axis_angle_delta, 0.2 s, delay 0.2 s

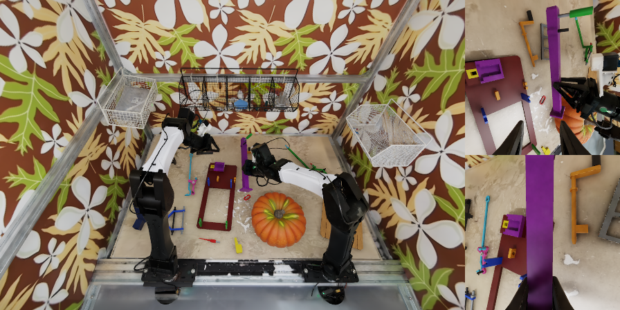R 408 3 119, 49 44 -75, 10 -88 -46, 22. L 430 147 229, 17 -65 -74, -21 -76 62, 37. Camera -118 66 881, 63 0 -78, 0 -100 0

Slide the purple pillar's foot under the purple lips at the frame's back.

right position: -0.8 5.8 4.9; rotation: 0.96 -0.29 -0.07 14.6; gripper: 0.0
left position: 0.3 -1.6 -1.4; rotation: -0.76 0.57 -0.31 2.3; gripper: 3.8
